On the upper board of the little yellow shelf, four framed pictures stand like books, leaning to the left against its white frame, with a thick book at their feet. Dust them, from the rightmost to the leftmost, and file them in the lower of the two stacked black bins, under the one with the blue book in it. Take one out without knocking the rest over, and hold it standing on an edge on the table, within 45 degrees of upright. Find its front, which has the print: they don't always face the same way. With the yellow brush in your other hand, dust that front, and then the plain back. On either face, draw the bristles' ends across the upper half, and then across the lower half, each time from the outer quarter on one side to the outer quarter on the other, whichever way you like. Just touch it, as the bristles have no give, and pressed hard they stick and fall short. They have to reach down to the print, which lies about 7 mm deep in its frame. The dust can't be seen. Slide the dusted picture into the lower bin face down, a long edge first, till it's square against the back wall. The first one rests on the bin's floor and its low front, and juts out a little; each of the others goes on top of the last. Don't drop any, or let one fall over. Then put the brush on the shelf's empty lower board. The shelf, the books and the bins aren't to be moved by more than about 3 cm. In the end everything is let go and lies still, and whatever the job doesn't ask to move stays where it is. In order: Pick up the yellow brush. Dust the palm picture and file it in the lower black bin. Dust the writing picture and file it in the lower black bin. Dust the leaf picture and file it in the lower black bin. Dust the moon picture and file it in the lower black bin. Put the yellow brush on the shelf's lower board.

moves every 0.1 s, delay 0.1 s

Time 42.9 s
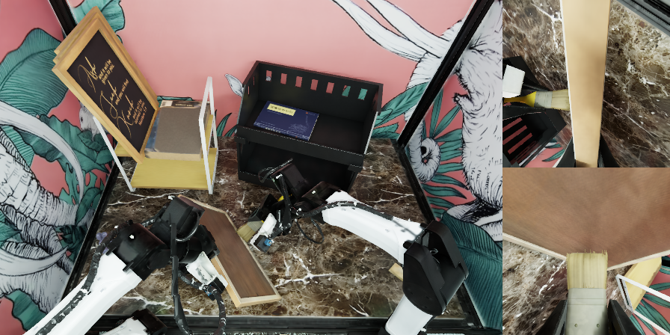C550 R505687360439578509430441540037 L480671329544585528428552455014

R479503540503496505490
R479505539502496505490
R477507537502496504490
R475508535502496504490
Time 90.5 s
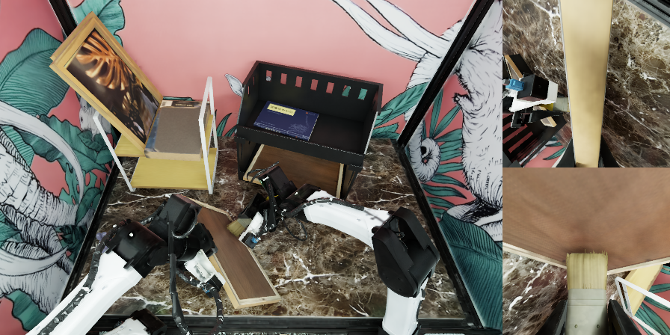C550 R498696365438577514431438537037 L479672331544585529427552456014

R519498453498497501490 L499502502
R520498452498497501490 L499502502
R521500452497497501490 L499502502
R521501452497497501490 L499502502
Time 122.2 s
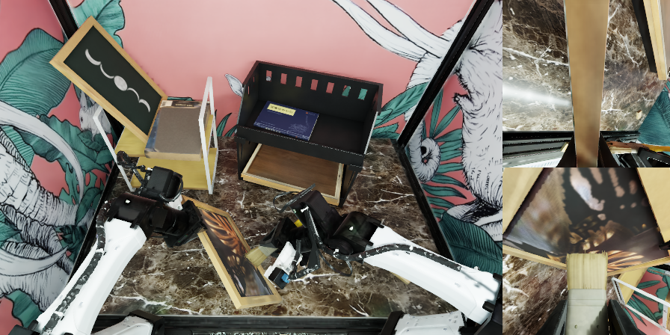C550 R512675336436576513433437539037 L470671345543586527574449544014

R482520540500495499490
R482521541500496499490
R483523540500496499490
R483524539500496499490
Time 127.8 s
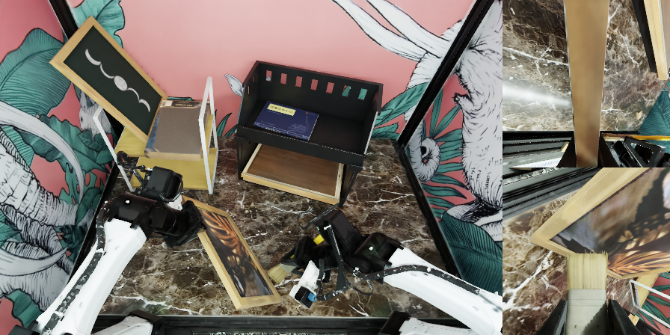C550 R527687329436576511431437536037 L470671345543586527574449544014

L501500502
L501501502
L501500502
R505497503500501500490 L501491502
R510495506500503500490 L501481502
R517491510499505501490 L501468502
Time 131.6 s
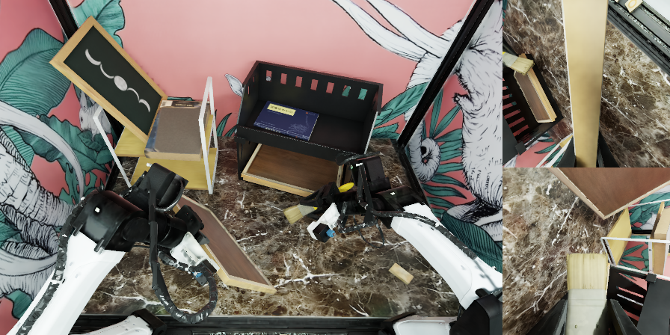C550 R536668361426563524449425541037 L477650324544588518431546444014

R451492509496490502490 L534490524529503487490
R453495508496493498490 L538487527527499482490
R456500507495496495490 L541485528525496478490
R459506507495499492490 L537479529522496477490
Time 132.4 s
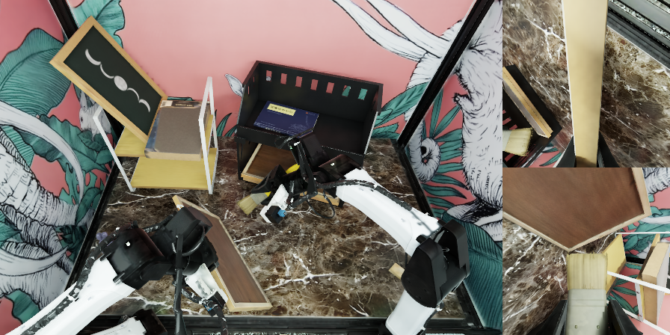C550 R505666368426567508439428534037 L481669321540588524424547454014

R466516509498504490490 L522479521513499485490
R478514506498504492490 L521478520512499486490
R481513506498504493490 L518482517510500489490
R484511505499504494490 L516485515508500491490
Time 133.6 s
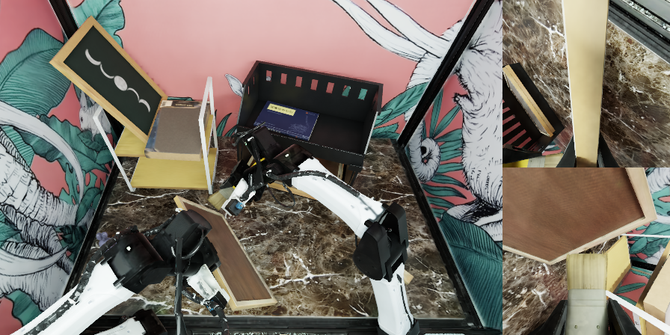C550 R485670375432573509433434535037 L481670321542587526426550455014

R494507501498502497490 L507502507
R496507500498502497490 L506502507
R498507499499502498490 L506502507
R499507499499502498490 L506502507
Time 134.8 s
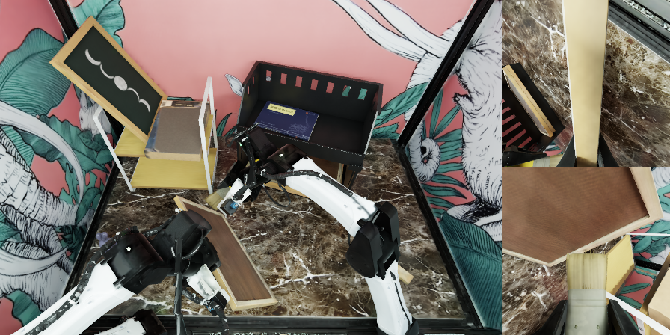C550 R483672375435575509432437537037 L482670321543586526426550455014

R499498501 L506502507
R499498501 L506502507
R499498501 L506502506
L507502506
L506502506
L506502507
L506502507
R489503494 L503502503501500499490
R478506488501500500490 L500503500500500501490
R478506480 L500502500
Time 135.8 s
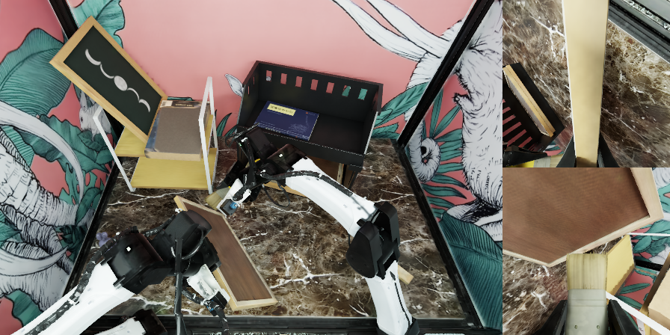C550 R482672375434575509432436537037 L482670321543586527426550455014

R483506476 L501502502
R500503472 L502502502
R514495470 L502501502
R520493459 L502501502
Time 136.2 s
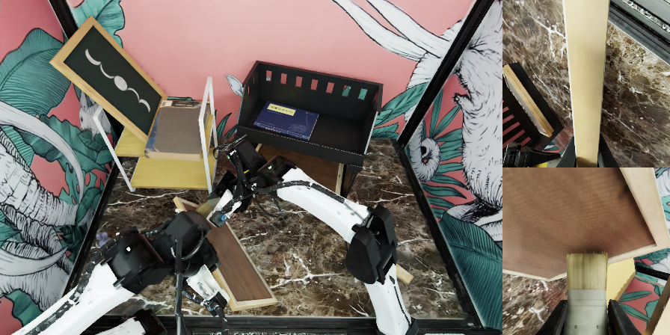C550 R478676368435576509431437537037 L481671321542587526426550454014

R520489454 L503500503
R520490453500498503490 L503500503
R520492454500498503490 L503500503
R520494455 L503500503
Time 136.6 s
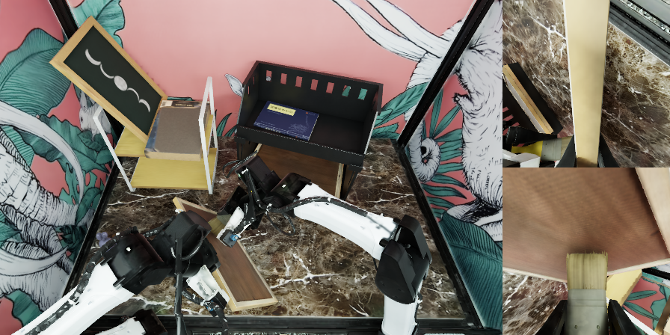C550 R485676356437577511431438537037 L481671321542587526426550454014

R520494455 L503500503
R521495454 L503500503
R522496454 L504500503
R523499454 L504500503
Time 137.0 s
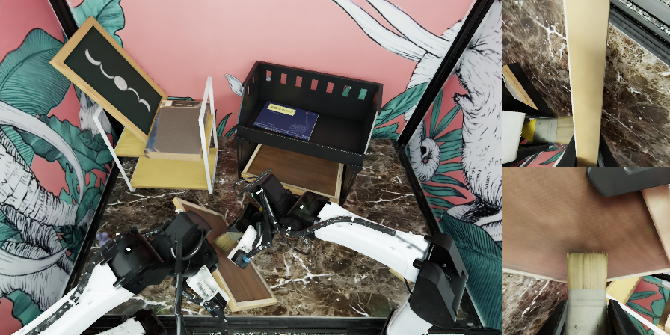C550 R493676344436576511432437536037 L481671321542587526426549454014

R524500454 L504499503
R524502454 L504499503
R524503455 L504499504
R524504456497499500490 L504499504
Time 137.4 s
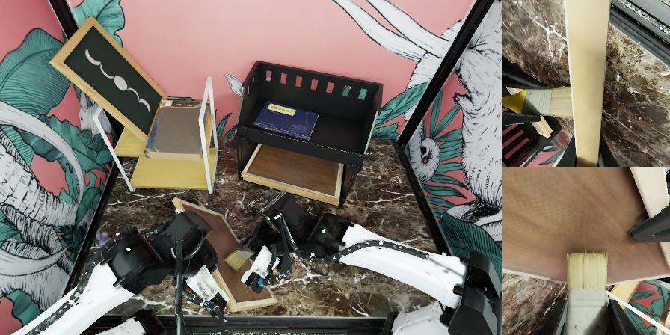C550 R500676331435575512432435535037 L481671321542587526426549454015

R524505457497499500490 L504499504
R522503466496499499490 L504499504
R520501475496499499490 L504499504
R519495497496500498490 L504499504
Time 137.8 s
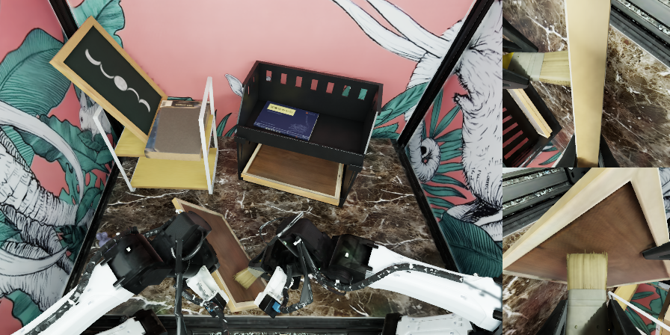C550 R506675321434574512433434534037 L481671321542587526426549454015

R521490514497500498490 L504499504
R515493529 L505499504
R505494537 L505499504
R496501536500496501490 L505499504
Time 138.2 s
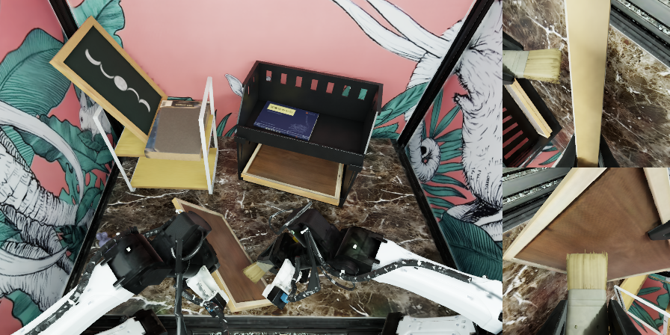C550 R511674327436576512433437538037 L481671321542587526426549454015

R491507535499495501490 L505499504
R487505536500495502490 L505499504
R484501537502495504490 L505499504
R482500538503495505490 L504499504
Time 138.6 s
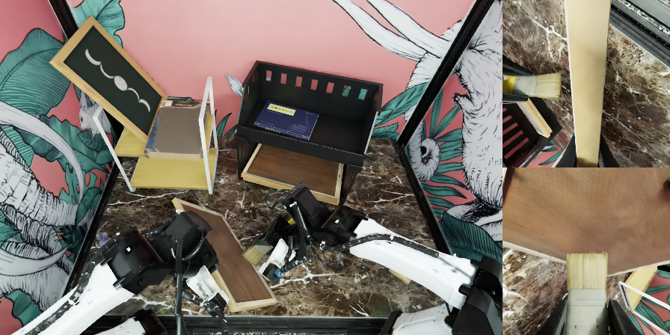C550 R510680339439578510431440540037 L481671321541587526426549454015

R482501538503495505490 L505499504
R482502539502496505490 L505499504
R482502540502496504490 L504499504
R482503540502497504490 L504499504
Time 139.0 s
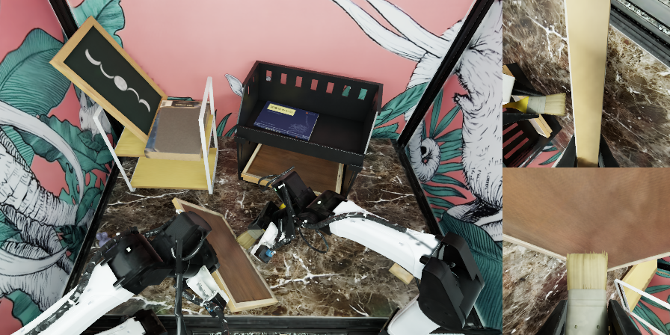C550 R505684352438578510431440539037 L481671321541587526426549454015

R482503539502497504490 L504499504
R483505538502497504490 L504499504
R482506538502497503490 L504499505
R482506538501497503490 L504499505
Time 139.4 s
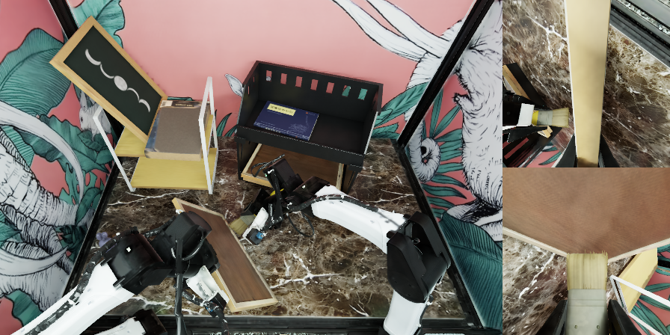C550 R499688365437577510431439538037 L481671321541587526426549454015

R480508536501497503490 L504499504
R479511532500497503490 L504499505
R479510518500497502490 L504499505
R478507506 L504499505
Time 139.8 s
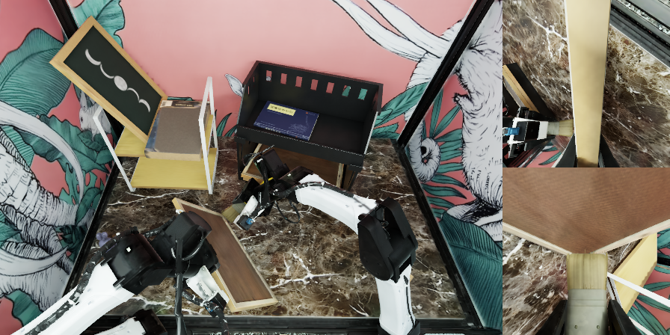C550 R492693377436576511431437537037 L481671321541587526426549454015

R484500491 L504499505
R486494482 L504499505
R496491471 L504499505
R509491464 L504499504
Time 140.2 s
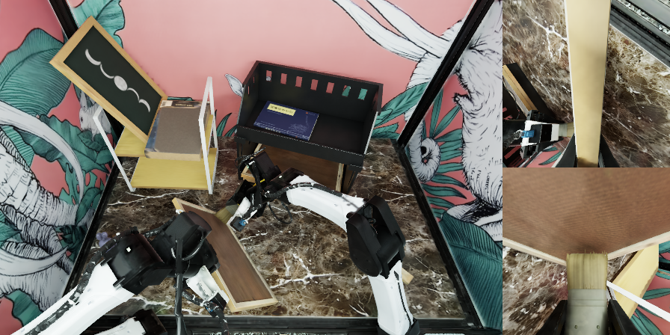C550 R487696376436576509431437536037 L481671321541587526426549454015

R519490457 L504499505
R520490454 L504499505
R520493455 L504499505
R520495456 L504499505
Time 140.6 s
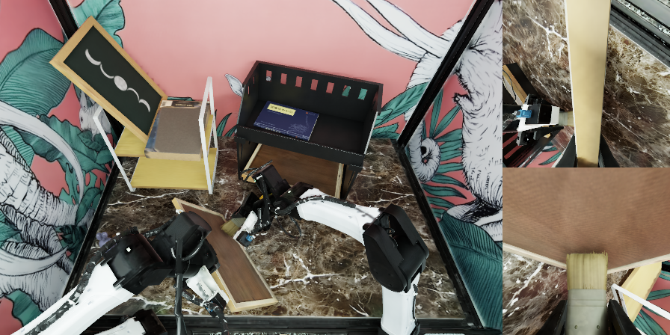C550 R494696365436576510431437536037 L481671321541587526426549454015

R521496457 L504499505
R521496456 L504499505
R521497454 L504499505
R522498454 L504499505
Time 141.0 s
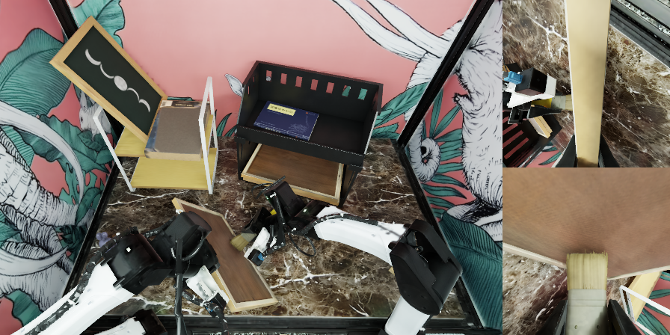C550 R501696353436576512431437536037 L481671321541587526426549454015

R522500454497499501490 L504499505
R523502454497499501490 L504499505
R524503454497499501490 L504499505
R525505453496499501490 L504499505
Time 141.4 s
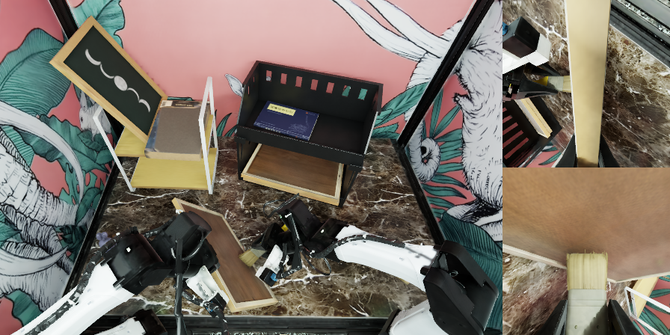C550 R509696341435575513432435535037 L481671321541587526426549454015

R524505454496498500490 L504499505
R524506455496498500490 L504499505
R521504464496498499490 L504499505
R520502473495498498490 L504499505
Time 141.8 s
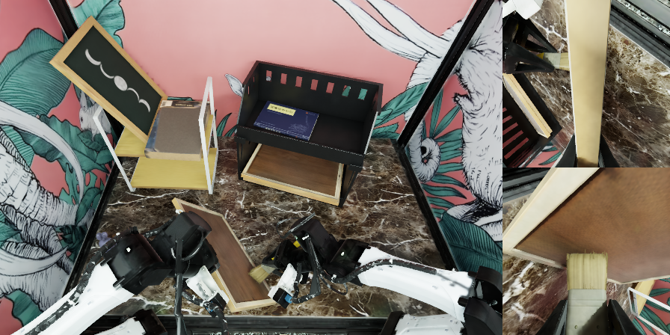C550 R516696330434574514433434534037 L481671321541587526426549454015

R521493489495499498490 L504489505
R524485501495499498490 L504480505
R531477506496501499490 L504466505
R534471506497503500490 L503454504503501498490
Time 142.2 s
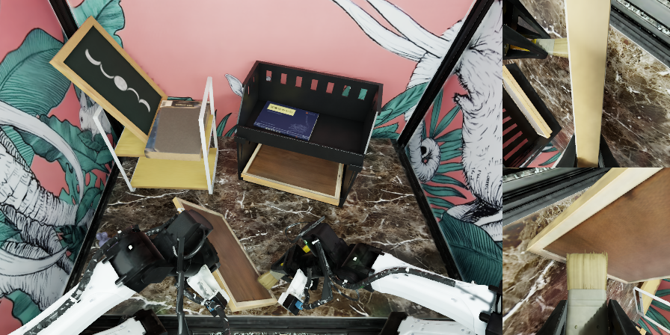C550 R522694328435575512432436537037 L481670321540588524425547453015

R537471499496505501490 L505448508508498496490
R541475493495507501490 L509446514512495493490
R543480491493510500490 L521445526520491488490
R543483490492512500490 L529442537526487484490
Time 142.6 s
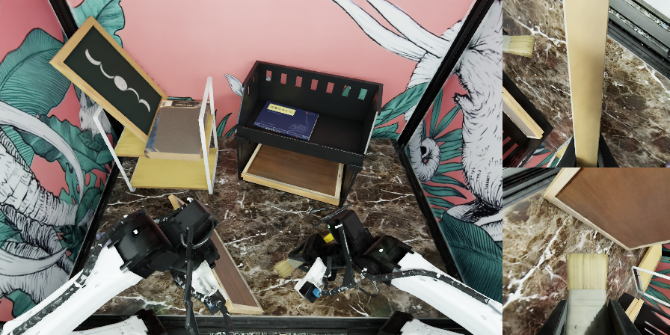C550 R533686332436575518438436545037 L479666319528594519420534450014

R529488490493508500490 L530445537526489481490
R529490491493510501490 L539443542528485477490
R519494491494507501490 L537445539526488476490
R513495492495505501490 L535446535524491475490
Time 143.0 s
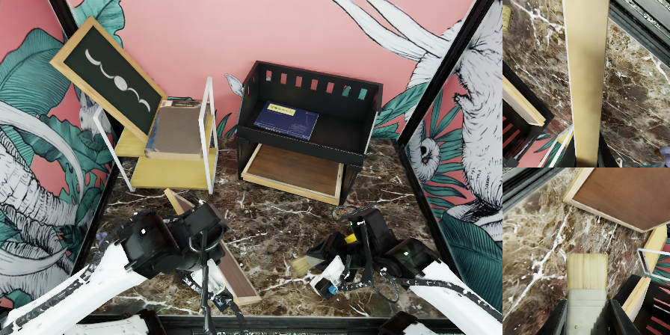C550 R544683332439576523444438555037 L481664322522593529422535448014

R518492493495508502490 L541442540526488472490
R515494494495507502490 L538443536525490473490
R512493495496505502490 L536445533523491474490
R516490496496509503490 L544445534525489471490
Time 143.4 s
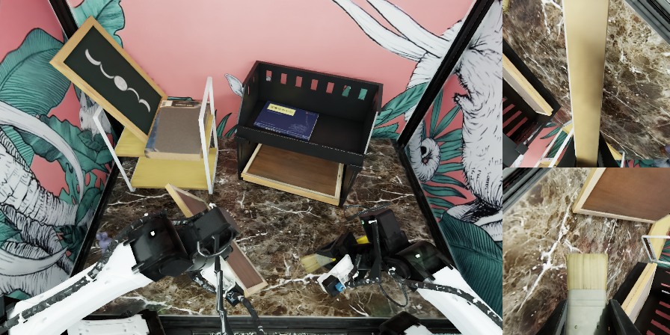C550 R549682332441576526449439561037 L484662325522590538425540447014

R513491496496507503490 L540446531523490472490
R524489499496514503490 L551446535527487469490
R516491496496509503490 L544447533524488470490
R523488498496514503490 L551450533527485468490
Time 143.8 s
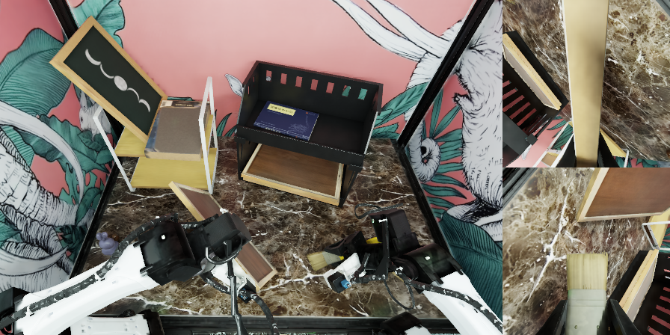C550 R555680333444576531456440567037 L490662328523585547429548448014

R515490496496509503490 L543448530523487468490
R522490499495513504490 L550450531526484466490
R515493497496509503490 L542446529523486467490
R521490499496513504490 L549449530526484465490
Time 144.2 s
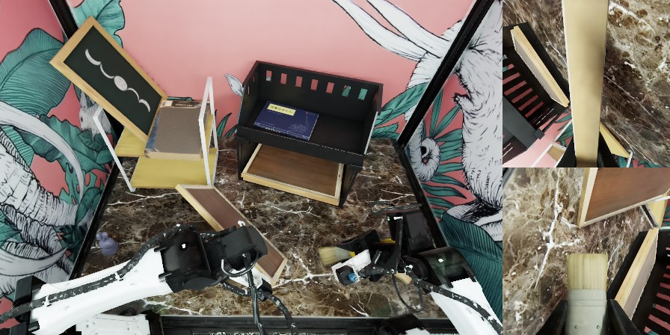C550 R562678335448576538467441574037 L497665330523579556435556449014

R525488499496515504490 L554451529527482461490
R520489498497512504490 L547449528525484463490
R520490498497512504490 L550450526525483461490
R509493494497505504490 L539441525522485463490
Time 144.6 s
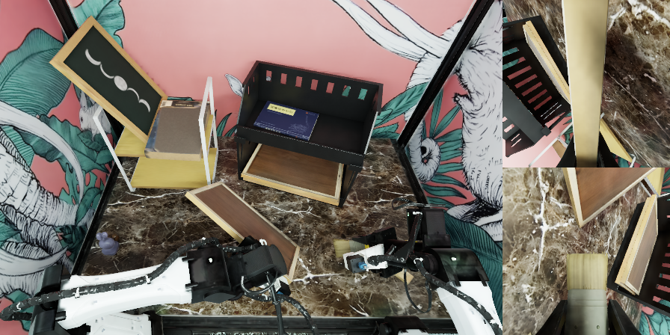C550 R570676337454577545482443580037 L506670332524570567442565452014

R505493494498503504490 L532438523520487465490
R507492496498504504490 L535442521519486464490
R507493496498504504490 L532444520519487466490
R511493498498506503490 L537450518519487466490
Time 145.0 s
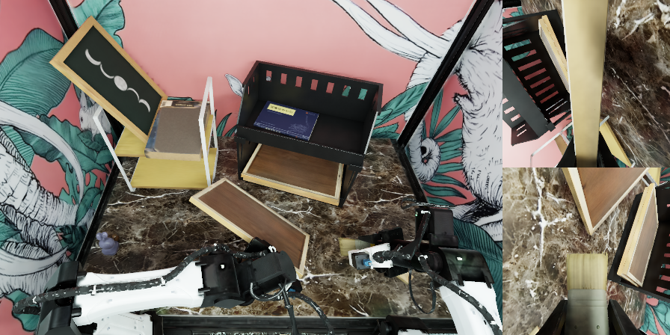C550 R574675337456577547489444582037 L511670334525562574451574454014

R509494498498505503490 L536451517518487466490
R509494497498505504490 L536448517518487466490
R507494497498504504490 L533446517518488466490
R503495496499502504490 L527443517516489467490
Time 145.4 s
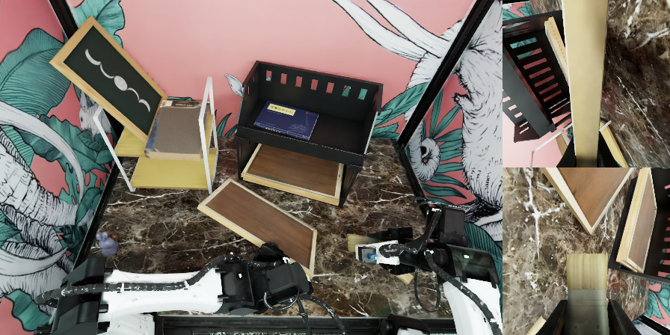C550 R579674338460577550497444583037 L517674334524557579456579457014

R500495496499500503490 L524443516515489468490
R500495496499500503490 L523443515515490469490
R501495496499500503490 L524445514515490470490
R501495496499501503490 L524446513514490470490
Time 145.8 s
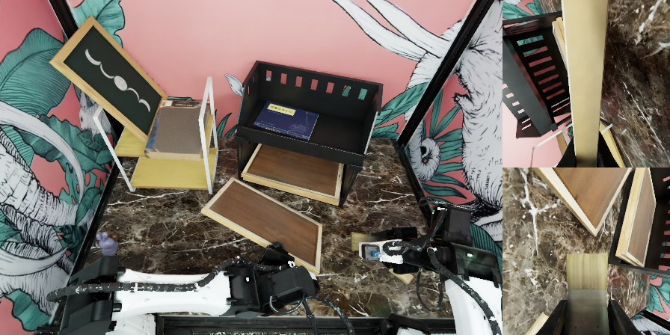C550 R581674339461577551500445583037 L520675335525552582461582459014

R501496496499501503490 L523446513513490470490
R500495496499501503490 L522445513513491470490
R499495496499500503490 L519443513513491471490
R497496496499499503490 L517442512512492472490
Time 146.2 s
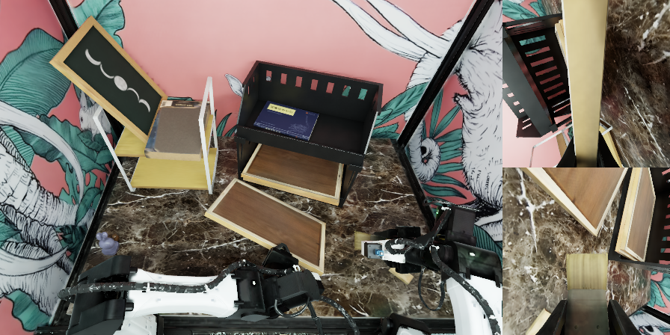C550 R583674339463577552503445584037 L523677335525550583463584460014

R495496495500498503490 L515442512512492473490
R495497495500498503490 L514443512511492473490
R495496495500498503490 L514443511511492473490
R496497496500499503490 L514444511511492474490
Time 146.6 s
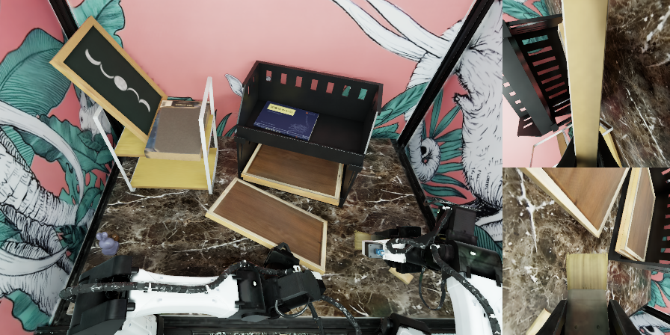C550 R583673339462577551503445584037 L523677335525548584465585461014

R497497497 L514445511510493475490
R498498498 L514449509509494476490
R499498499 L512456507507496478490
L509467505505497482490
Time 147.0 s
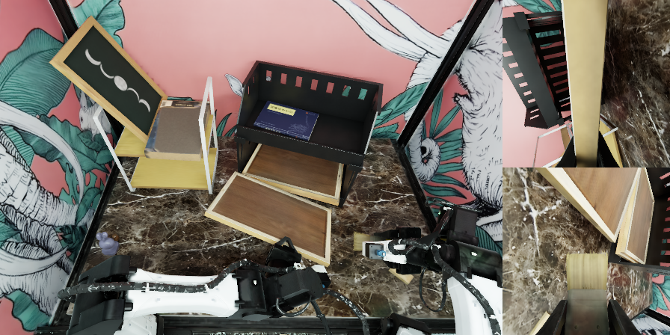C550 R582673338460576551503446584037 L525670337525541588474590465014

L508479503503499487490
L509489502501500491490
L508496500500501494490
L506499500500501497490
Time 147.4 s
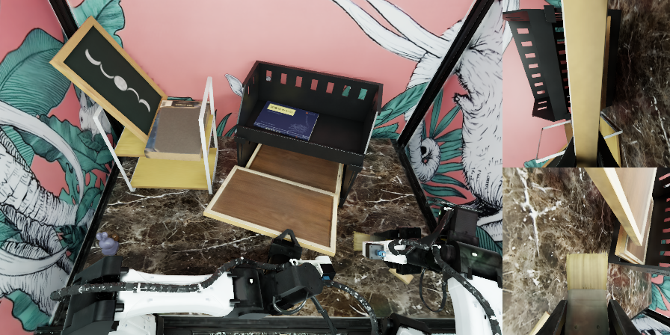C550 R582672338460576551503445584037 L526663338527534590486594469014

L505501499
L503502499
L502503499
L502504499
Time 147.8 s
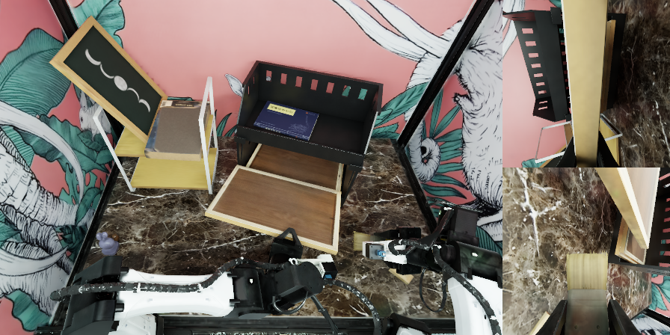C550 R582672338460576551503445584037 L526662338528533590489594469014

L502504499
L502504499
L502504499
L502504499
L501503500
L501502500
hold
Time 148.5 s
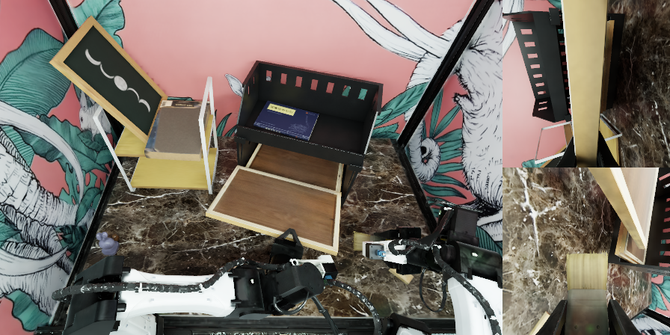C550 R582672338460576551503445584037 L527663338528533590488594469014

hold
L508497506499502498490
L515494512499504497490
L520495524500504495490
L521496536501504494490
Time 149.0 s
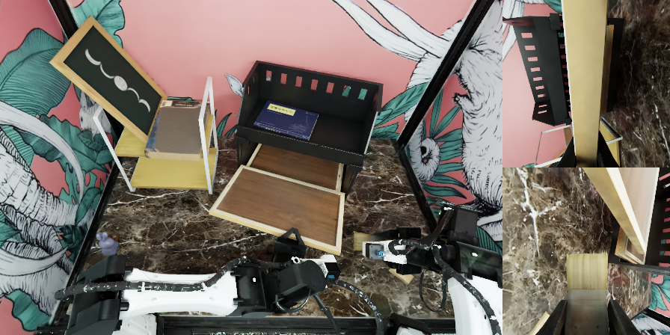C550 R582672338460576551503445584037 L529662340530534589488594468014

L516497529501503495490
L517500529502504496490
L519500530502504495490
L521500533503505494490
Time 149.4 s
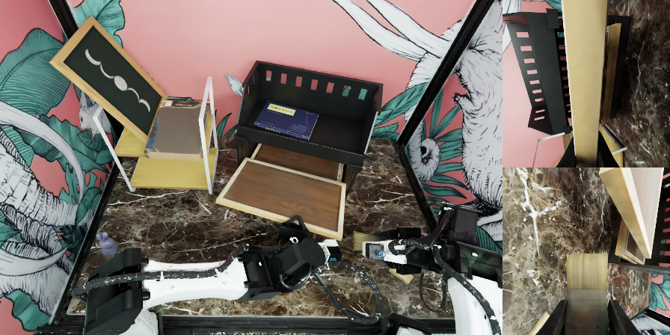C550 R582672338460576551503445584037 L533665350530534589488594468014

L520502539503503494490
L519502540503503494490
L521500540503504493490
L521500540503504492490
